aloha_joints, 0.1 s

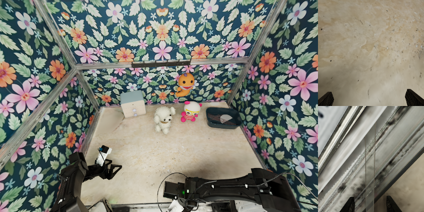R joints 79 89 47 -42 -6 -48, 35 -45 21, -9 12 -99, 80 61 0, 40. L joints 33 67 35 -52 49 53, 214 295 91, 45 -60 -66, -48 -79 38, 91. Camera -47 37 824, 69 0 -73, -3 -100 -3
[0.573, 1.172, 0.604, -0.911, 0.855, 0.927, 0.99, 1.384, 1.553, 0.823, -0.740, -0.103, -0.844, 0.44]

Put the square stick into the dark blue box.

[0.573, 1.172, 0.604, -0.911, 0.855, 0.927, 1.00, 1.382, 1.563, 0.816, -0.738, -0.096, -0.831, 0.43]
